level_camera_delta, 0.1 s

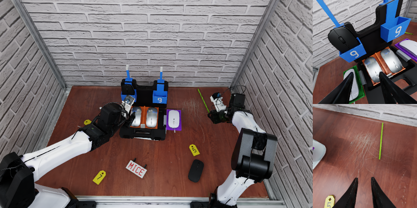R 312 766 555, -27 76 59, 94 7 34, 29. L -126 661 498, 27 45 85, 86 28 -42, 60. Camera 881, 1 77 63, 100 -2 0

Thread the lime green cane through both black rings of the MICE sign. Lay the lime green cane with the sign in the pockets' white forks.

R517522543493510493499 L506511475496516513499
